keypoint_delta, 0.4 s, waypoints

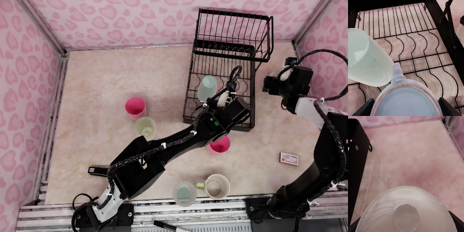R 431 790 481, 10 67 74, 99 0 -13, 90. L 180 742 351, 22 65 72, 95 1 -30, 74. Camera 860, -1 93 38, 100 1 0

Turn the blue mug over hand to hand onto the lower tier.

R501502501498495502498497503 L499506498459503511538502486
